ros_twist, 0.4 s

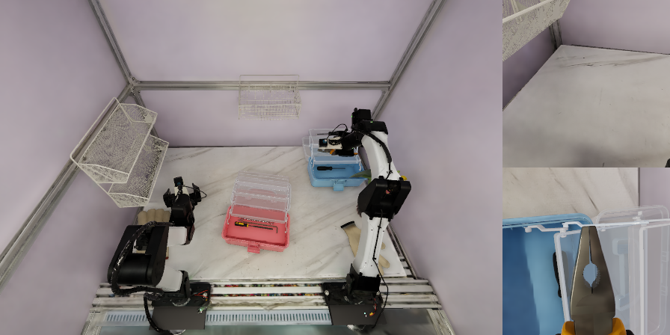R 535 -322 201, 45 19 -87, 89 -2 45, 35. L 376 354 130, 90 35 -25, 33 -94 -11, 92. Camera -110 63 877, 63 -1 -78, -1 -100 1

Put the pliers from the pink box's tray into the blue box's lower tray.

right_twist: {linear: {x: 0.019, y: -0.035, z: -0.005}, angular: {x: 0.00, y: -0.02, z: 0.01}}
right_gripper: {position: 0.025}
left_twist: {linear: {x: 0.000, y: 0.000, z: 0.000}, angular: {x: 0.00, y: 0.00, z: 0.00}}
left_gripper: {position: 0.092}
